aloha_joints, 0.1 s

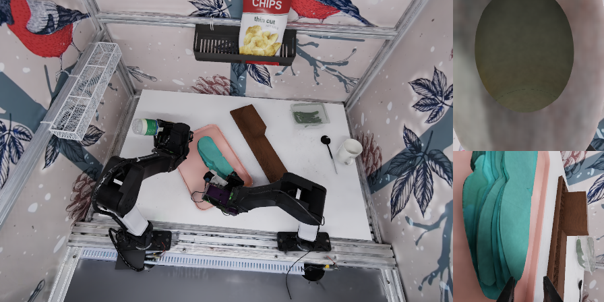R joints 70 106 51 -14 58 -3, 250 -32 58, 85 -10 -51, 43 -43 80, 24. L joints -24 96 47 22 -62 102, 416 280 167, 74 64 -22, -53 34 -78, 62. Camera -151 11 969, 50 -2 -87, 0 -100 2
[-0.414, 1.680, 0.823, 0.375, -1.087, 1.780, 0.64, 1.219, 1.845, 0.897, -0.245, 1.014, -0.055, 0.25]

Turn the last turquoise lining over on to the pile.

[-0.420, 1.679, 0.826, 0.375, -1.084, 1.781, 0.22, 1.168, 1.718, 0.856, -0.234, 0.807, 0.010, 0.26]
